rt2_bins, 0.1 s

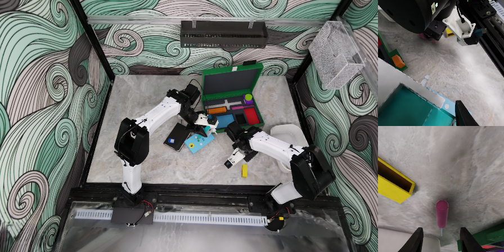R 230 -203 52, 21 -25 -95, 76 65 0, 45. L 277 -10 160, -24 -64 -73, -92 40 -4, 32. Camera -159 45 956, 50 3 -86, 3 -100 -1

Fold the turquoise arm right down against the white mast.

0 128 128 128 128 128 128 132 128 128 128 128 127 128 182
